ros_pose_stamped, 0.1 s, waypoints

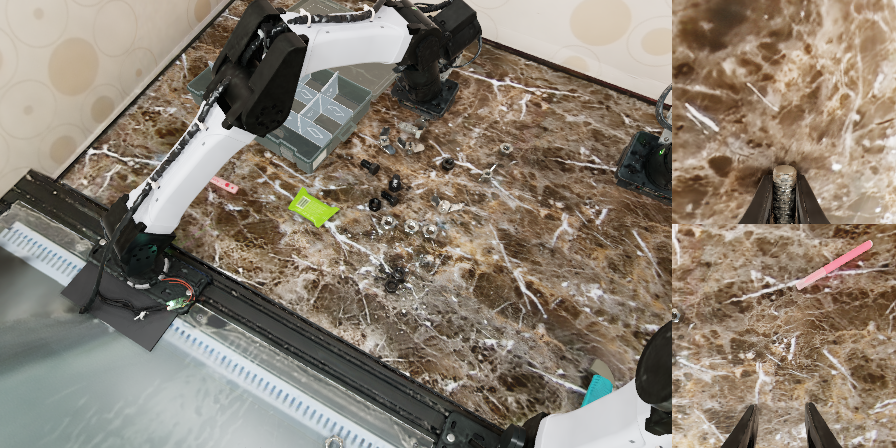R 416 -302 147, 41 0 -91, 1 -100 0, 32. L 505 30 17, 32 -16 -93, -13 -98 12, 16. Camera -93 -93 696, 40 22 -89, 48 -88 0
right_pose: {position: {x: 0.4163, y: -0.3024, z: 0.1470}, orientation: {x: 0.977, y: 0.004, z: 0.212, w: 0.001}}
right_gripper: {position: 0.0317}
left_pose: {position: {x: 0.5052, y: 0.0300, z: 0.0171}, orientation: {x: 0.982, y: -0.055, z: 0.166, w: 0.071}}
left_gripper: {position: 0.0155}

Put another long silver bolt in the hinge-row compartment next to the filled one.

right_pose: {position: {x: 0.4161, y: -0.3028, z: 0.1472}, orientation: {x: 0.977, y: 0.005, z: 0.211, w: 0.000}}
right_gripper: {position: 0.0307}
left_pose: {position: {x: 0.4917, y: 0.0340, z: 0.0571}, orientation: {x: 0.981, y: -0.058, z: 0.168, w: 0.074}}
left_gripper: {position: 0.0001}
